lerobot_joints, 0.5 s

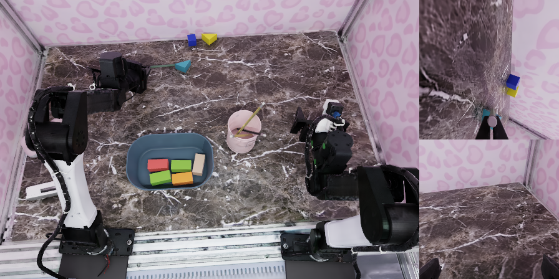R joints 0 89 13 65 2 3, 369 -310 110, 98 -4 -21, -5 -100 -5, 94. L joints -3 124 70 23 17 -87, 559 223 50, 79 -35 -50, 51 -8 86, 5. Camera -47 -10 851, 40 1 -92, 3 -100 0
{"right_j1.pos": -0.2, "right_j2.pos": 88.8, "right_j3.pos": 12.6, "right_j4.pos": 65.0, "right_j5.pos": 2.2, "right_j6.pos": 2.9, "right_grip.pos": 100, "left_j1.pos": -2.6, "left_j2.pos": 124.3, "left_j3.pos": 70.3, "left_j4.pos": 23.0, "left_j5.pos": 17.5, "left_j6.pos": -86.6, "left_grip.pos": 6}

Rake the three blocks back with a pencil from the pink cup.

{"right_j1.pos": -0.2, "right_j2.pos": 88.8, "right_j3.pos": 12.6, "right_j4.pos": 65.0, "right_j5.pos": 2.2, "right_j6.pos": 2.9, "right_grip.pos": 100, "left_j1.pos": -6.2, "left_j2.pos": 109.9, "left_j3.pos": 52.5, "left_j4.pos": 25.5, "left_j5.pos": 12.4, "left_j6.pos": -89.6, "left_grip.pos": 0}
